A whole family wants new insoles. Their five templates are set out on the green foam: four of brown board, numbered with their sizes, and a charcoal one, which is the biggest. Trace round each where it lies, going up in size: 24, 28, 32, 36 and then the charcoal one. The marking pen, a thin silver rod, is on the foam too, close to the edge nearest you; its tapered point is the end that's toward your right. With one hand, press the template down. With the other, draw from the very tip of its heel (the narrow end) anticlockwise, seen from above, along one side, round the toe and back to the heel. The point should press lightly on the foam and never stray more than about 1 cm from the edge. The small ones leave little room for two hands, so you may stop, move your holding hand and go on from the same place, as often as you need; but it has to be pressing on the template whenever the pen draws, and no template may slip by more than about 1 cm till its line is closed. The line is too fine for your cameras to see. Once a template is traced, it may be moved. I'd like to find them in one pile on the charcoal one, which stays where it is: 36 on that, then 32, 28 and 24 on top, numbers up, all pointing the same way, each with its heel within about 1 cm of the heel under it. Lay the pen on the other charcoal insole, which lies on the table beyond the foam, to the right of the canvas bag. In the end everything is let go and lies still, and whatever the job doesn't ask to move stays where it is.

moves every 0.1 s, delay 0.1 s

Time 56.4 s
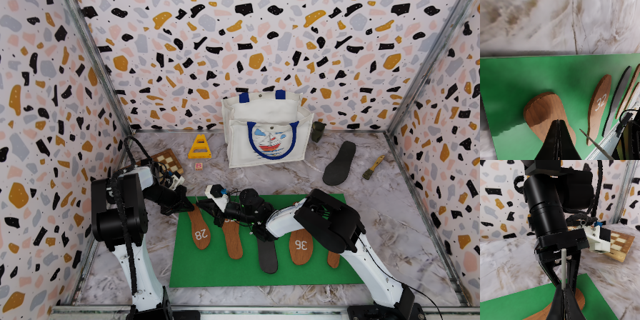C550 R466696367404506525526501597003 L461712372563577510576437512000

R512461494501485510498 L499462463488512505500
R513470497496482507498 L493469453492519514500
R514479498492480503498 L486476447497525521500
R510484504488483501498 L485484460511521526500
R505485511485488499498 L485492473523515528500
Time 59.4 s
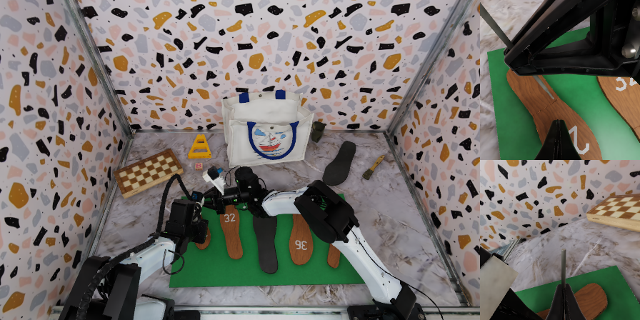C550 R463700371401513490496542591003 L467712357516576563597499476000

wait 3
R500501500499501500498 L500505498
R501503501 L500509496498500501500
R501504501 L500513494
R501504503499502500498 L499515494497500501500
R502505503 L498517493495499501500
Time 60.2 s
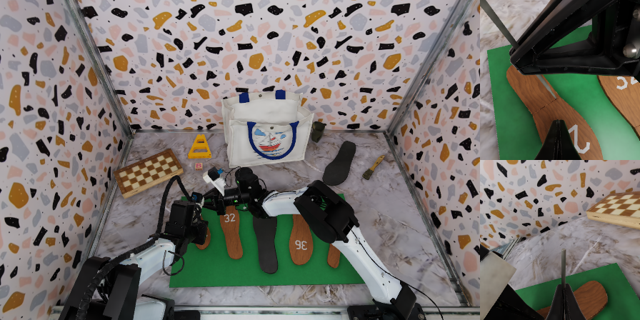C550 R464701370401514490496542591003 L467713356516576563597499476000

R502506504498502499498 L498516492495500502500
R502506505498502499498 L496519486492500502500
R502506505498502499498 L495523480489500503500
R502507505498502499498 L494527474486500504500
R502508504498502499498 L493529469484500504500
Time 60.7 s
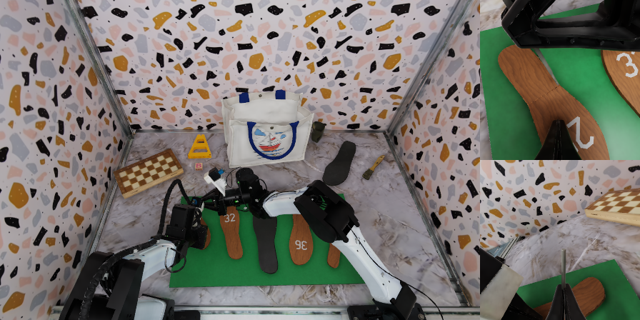C550 R465702371402514490497543590003 L466717353515579559597499477000

R505521504495503496498 L491532465482500505500
R507533503493504493498 L490535461480500505500
R504526511494506493498 L491535462480500505500
R500517519496507495498 L491534462481500505500
R497518525496507494498 L491534462481500505500
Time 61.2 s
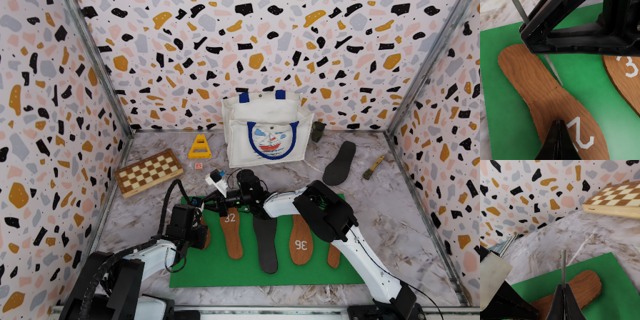C550 R465705371402516490498544590003 L466717353515579559597499477000

R494518530496508494498 L491534462481500505500
R493519534495508494498 L491534462481500505500
R492520535495508494498 L491534462481500505500
R493519533496508495498 L491534462481500505500
R494519530496507495498 L491534462481500505500
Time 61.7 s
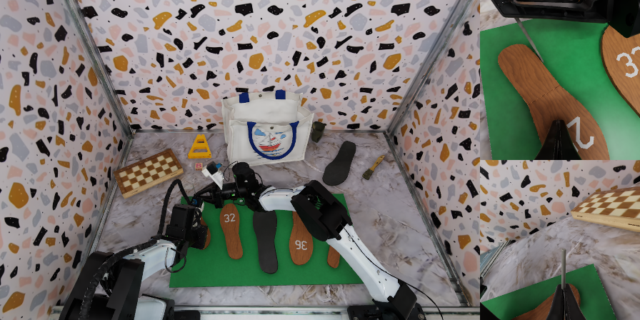C550 R462705381401516494502545590002 L466717353515579559597499477000

R493519521496506495498 L491534462481500505500
R490519515496504495498 L491534462481500505500
R489519507495503495498 L491534462481500505500
R486519501495502495498 L491534462481500505500
R487520498495502494498 L491534462481500505500
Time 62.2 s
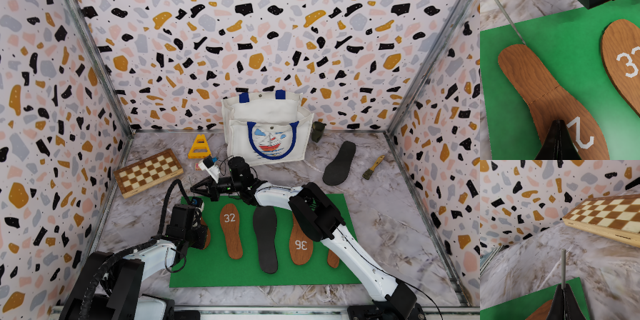C550 R458705387401515496503544590002 L466717353515579559597499477000

R487520498495502494498 L491534462481500505500
R486520497495501495498 L491534462481500505500
R485520495495501495498 L491534462481500505500
R485521493495500495498 L491534462481500505500
R485521491495500495498 L491534462481500505500
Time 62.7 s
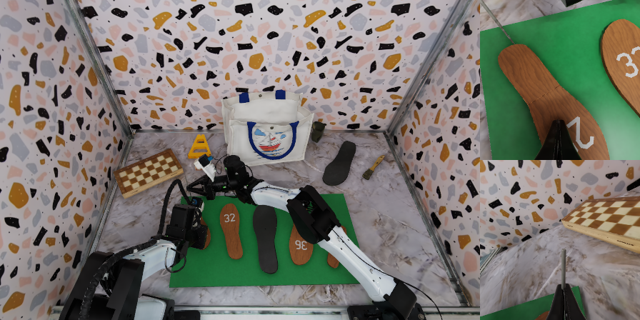C550 R454705388401516495502544590002 L466717353515579559597499477000

R486521489495500495498 L491534462481500505500
R486520487495499495498 L491534462481500505500
R489516488495500495498 L491534462481500505500
R491511490496500496498 L491534462481500505500
R493493495498501500498 L491534462481500505500
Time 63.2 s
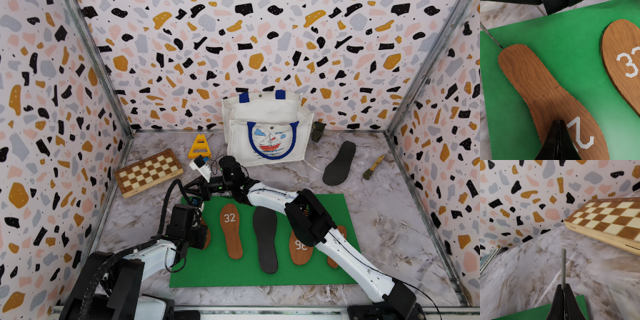C550 R451705387401516494501544590003 L466717353515579559597499477000

R493475499501501503498 L491534462481500505500
R494471498 L497508490495500502500
R495467498500501501498 L504482518509500498500
R496460499501501503498 L504475520510500498500
R497452499502500505498 L505468522512500498500
R502445495504498507498 L504467517507501498500
R508441490504496509498 L502471509502502498500
R518439479505494510498 L501475498493505498500
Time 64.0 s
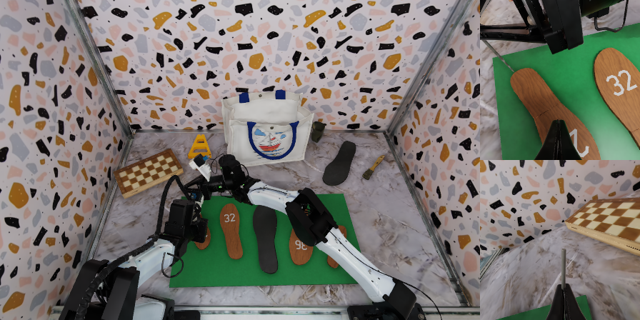C550 R452702385402517492501546589003 L468708359517572567597499477000

R525438471507492512498 L501479488485508498500
R535442466511493511498 L502482481477512496500
R540445465515494511498 L504485475470516495500
R543450456523494513498 L507489472465520493500
R542452448529492515498 L511493471461522492500
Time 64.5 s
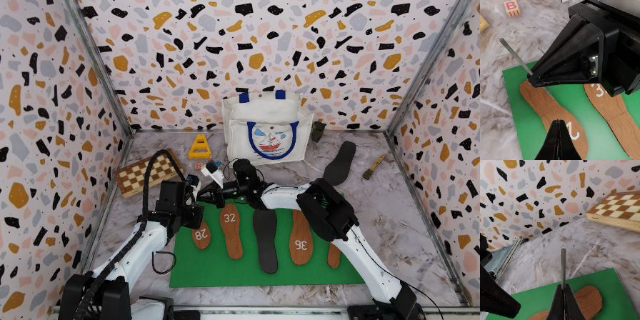C550 R465697372402515486494545589003 L467696359524580555595491470000

R539455441536493517498 L522499480464522489500
R536455438540494520498 L530501490469521486500
R529456440538498520498 L539509504481516483500
R522457441534501520498 L543514516491511481500
R514463447528503518498 L545517521501507481500
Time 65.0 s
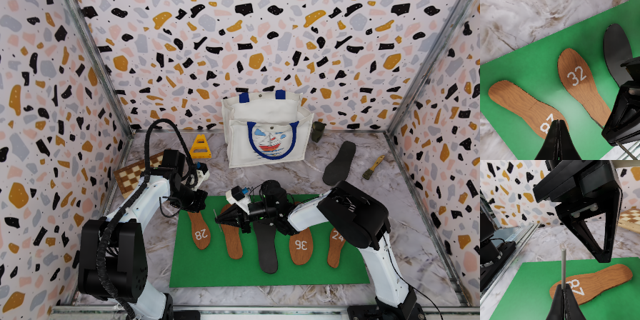C550 R484693348402510481483515597003 L474696362542588520586469459000

R512469454523505516498 L546517530508505482500
R509478466517505512498 L540518528511503485500
R509486473512505508498 L534523522509502488500
R509499486507504503498 L526529512504502491500
R511510494502503498498 L522532507501502493500
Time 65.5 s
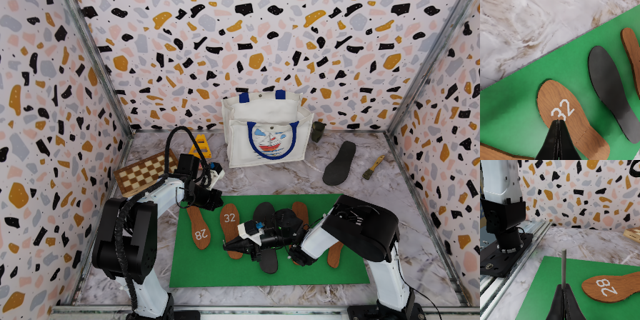C550 R490694328402507482482497598003 L487704370555579525578460452000

R508509501500503498498 L516525502499502495500
R506509503499503497498 L513516499498503496500
R502504504 L509507498498503496500
R501502505 L507505497498502497500
R500501504 L507506496497502497500
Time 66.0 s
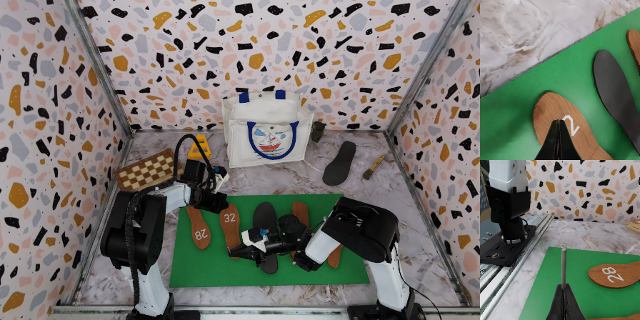C550 R493698326402511483483497598003 L490710372558577526577459451000

R500501504 L506506495497502498500
R500500504 L506507494497502498500
R500500504 L505506495497502498500
R500500503 L503504496497502498500
R500500503 L501503497
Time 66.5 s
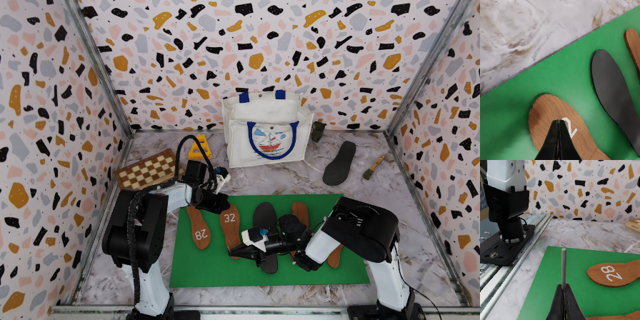C550 R493698327402511484484497599003 L492711371559577524576457450000

hold
hold
hold
hold
hold
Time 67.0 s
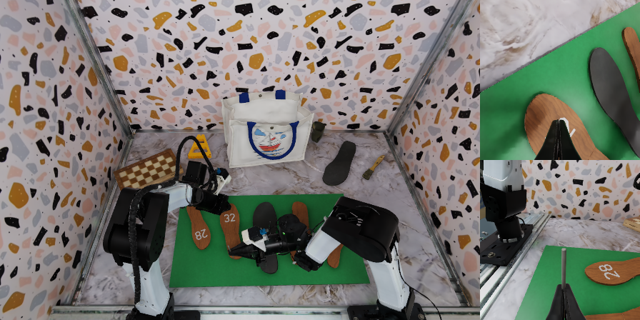C550 R493698327402512485485498599003 L492711371561576523575455451000

hold
hold
hold
hold
L500499502
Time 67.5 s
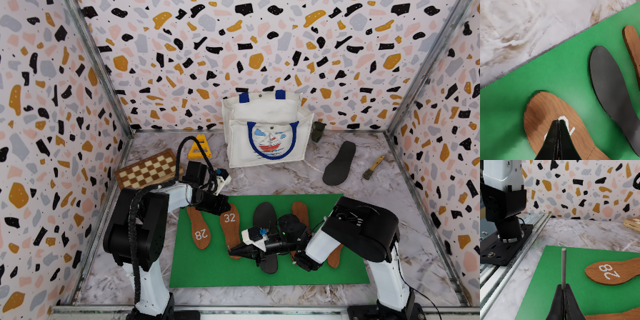C550 R493698327402512485485498599003 L492712370561576522575455451000

R499500500 L500503501501499501500
R499502501 L499508501500499502500
R500504501 L498511500
R500505501499499500498 L497515499499498503500
R501507501 L495515498499498504500
R501506501 L494516496498498504500
R500504499500499500498 L492519492496498506500
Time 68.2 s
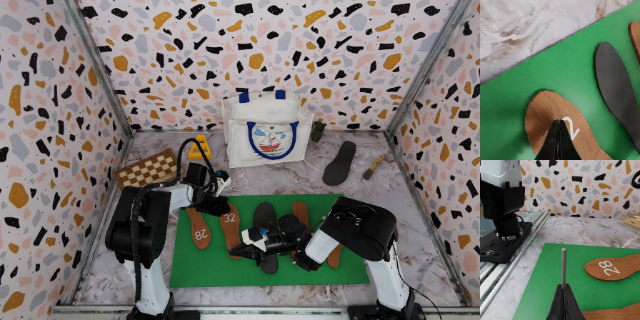C550 R494701328402513486486499599003 L492715370560578521575455452000

R500503498 L490522488494497507500
R501503499 L488524485493497509500
R501505499 L486526482491497509500
R504515498497499496498 L485528479490497510500
R506523497495499493498 L484530477489497511500
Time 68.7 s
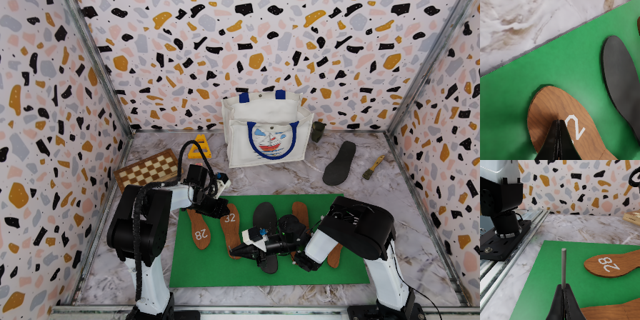C550 R494702328402514486486500599003 L491717369558579520576456453000

R509515497497500495498 L484530477489497511500
R512507498499501497498 L484529478489497511500
R516507501499502497498 L484529478489497510500
R518506503499503497498 L484529478489497510500
R516506508499504497498 L484529478489497511500
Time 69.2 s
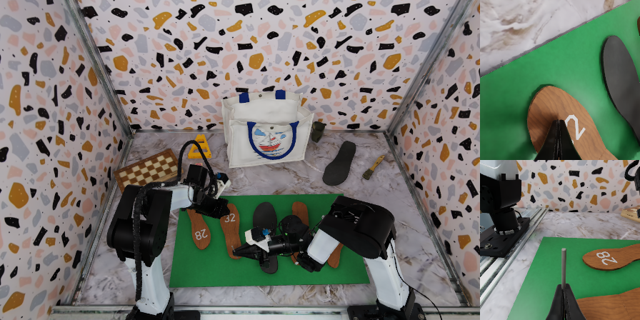C550 R497703329402514488488500599003 L491717369558579520576456453000

R513506511499504497498 L484529478489497510500
R509509515498505496498 L484529478489497510500
R507512518498505495498 L484529478490497510500
R503510521498506497498 L484528478490497510500
R500507525498507498498 L484528478490497510500
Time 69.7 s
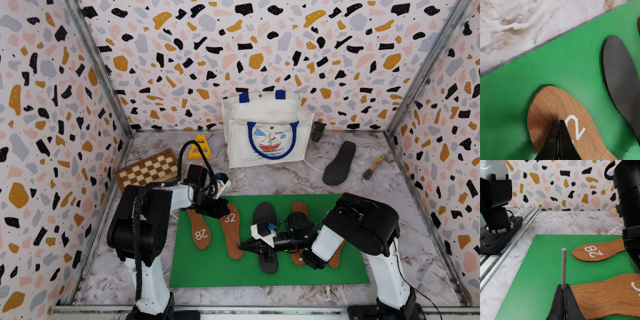C550 R500703335401515494494501600003 L491717369558579520576456453000

R497507528498507499498 L484528478489497510500
R496507530498507501498 L484529478489497510500
R495509531497507500498 L484529478489497511500
R495510531496507500498 L484528478489497510500
R496509529497506500498 L484528478489497510500
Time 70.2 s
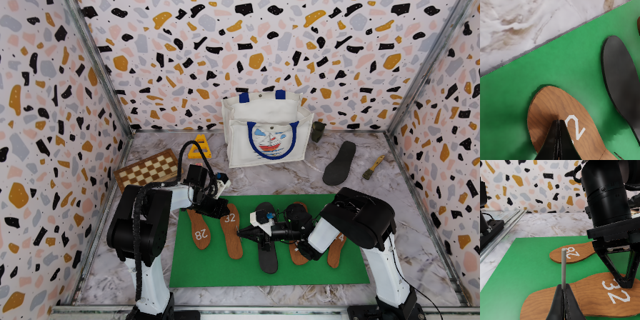C550 R499703345401513501501500600003 L491717369558579520576456453000

R497508527498506500498 L484528478489497511500
R500508525498506501498 L484529478489497511500
R502508524497506501498 L484528478489497510500
R503510521497505500498 L484528478489497510500
R503511518497504499498 L484528478489497511500
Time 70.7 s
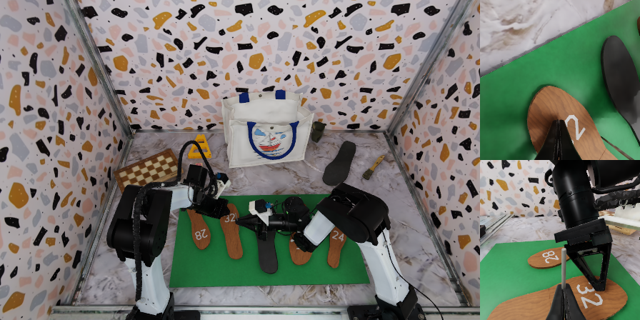C550 R498703355401509507508500600003 L491717369558579520576456453000

R502508511497503498498 L484529478489497511500
R501505506497502498498 L484529478489497510500
R499495500500500501498 L484528478489497510500
R498484497502498503498 L484528478489497511500
R498479497501498502498 L495505496499499504500
R499474497 L506481515509500497500
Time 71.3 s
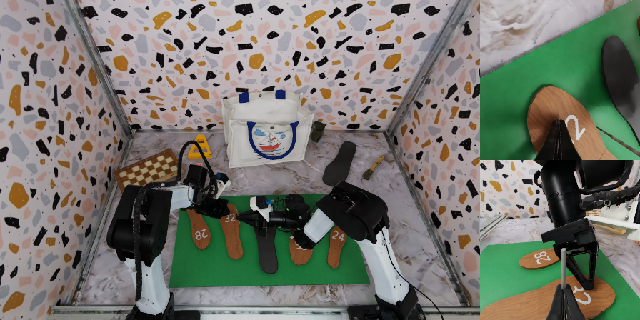C550 R499703358401509510510500600003 L491717369558579520576456453000

R499470494501497502498 L507473517510500496500
R499472490501495502498 L508467518511501495500
R505477488502491503498 L506461509508502496500
R510481488503488503498 L504455500505503496500
R515484488502484501498 L499454482501508500500
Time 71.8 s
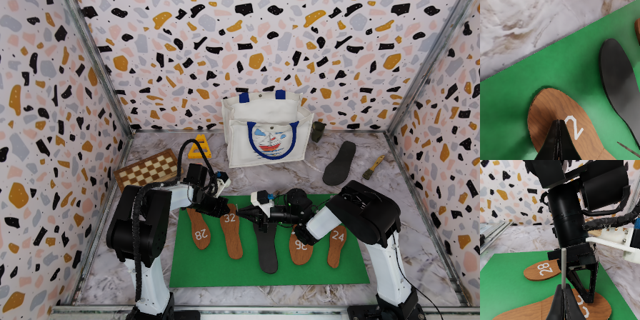C550 R499694358400506506506498600003 L491715369558579520576456452000

R516484488503481499498 L494457467497513504500
R516485487502478496498 L486465455497522511500
R516488488502477494498 L479472448498529516500
R514491492500479493498 L476480452504532518500
R513496494497481492498 L477485458509533518500
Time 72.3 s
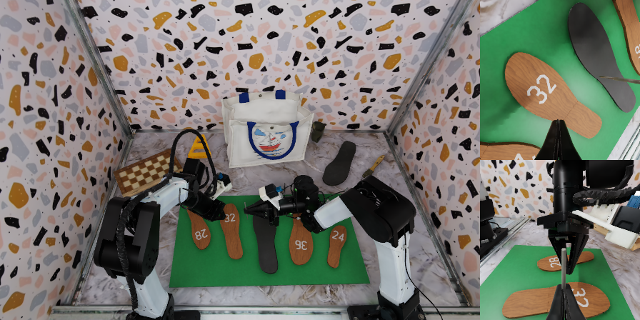C550 R506690358401510486486497599003 L486704354551586501567462437000

R505499495492484493498 L483488472521532516500
R499500496488487493498 L489491482530532514500
R490493497487490497498 L497493495537526512500
R483489499487492500498 L506491512543521509500
R474492498484495502498 L518489523548515505500
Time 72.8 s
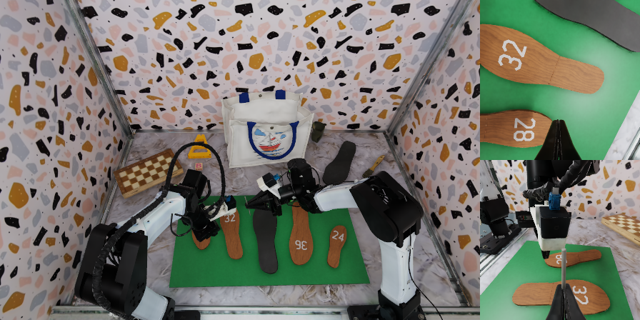C550 R505688361404514475476505597003 L482704343537593506545488411000

R466496496482496502498 L526486529552510502500
R465501492482496501498 L529486527547507499500
R467504494485497499498 L530485527543504497500
R475507498488499497498 L526489525533502496500
R480511500490501496498 L522494521526501495500
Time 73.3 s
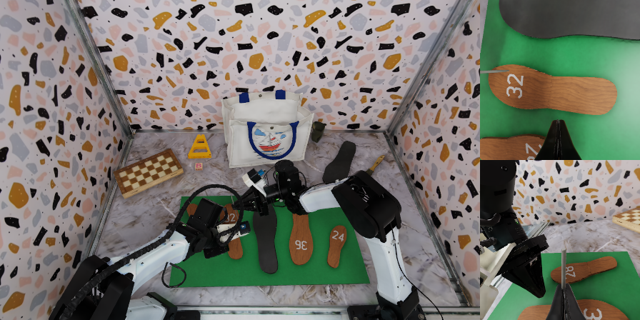C550 R494689360405509469472526593003 L490710341535584541524534409000

R493522501489502494498 L518496517518500494500
R503532502488503492498 L516500512513501494500
R506530502490503493498 L514495511510500494500
R507526499491502494498 L513489512509499494500
R506519499494501496498 L511484513509499494500
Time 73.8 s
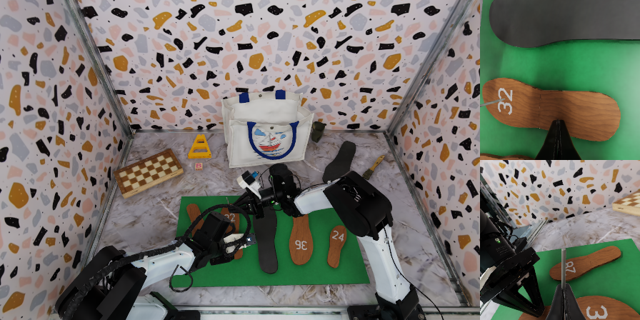C550 R493696360405512471476535590003 L493716341536581546521541411000

R503513499495501497498 L509483513508498494500
R502510499496500498498 L508485512507498494500
R501510498497500498498 L507485511507498494500
R501510498497500498498 L507485510507498494500
R501510498497500498498 L506487509506498495500
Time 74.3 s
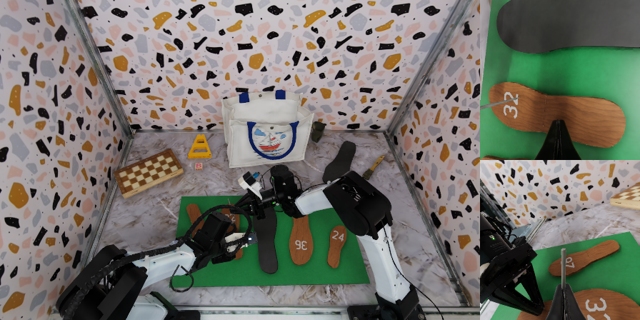C550 R494697361405512471478538590003 L495714343538579549522544413000

R501509498497500498498 L505490506504499496500
R501506498 L503493503503499498500
R500502499 L501496501
hold
hold
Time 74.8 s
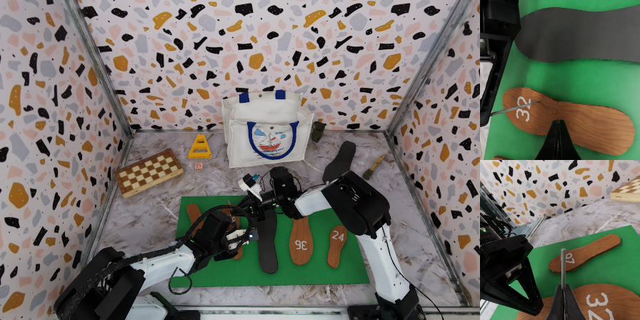C550 R494700360405513471479541589003 L496711345539575553524547415000

hold
L499502499
hold
R501501500 L499507497498501501500
R502503500 L498512495496501502500
R502505500500500499498 L497516494496501502500
R502506501 L497517494495501502500
R503507501499501499498 L497517493495501502500
